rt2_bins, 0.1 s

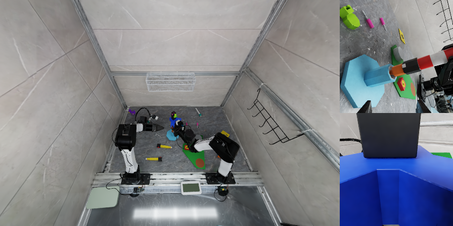R 362 29 190, 80 59 0, 59 -80 0, 20. L 374 129 112, 9 -98 -20, -46 -22 86, 48. Camera -122 65 910, 65 -1 -76, -1 -100 0

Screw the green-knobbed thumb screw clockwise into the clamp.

0 128 128 125 128 128 128 255 128 128 128 128 128 128 127
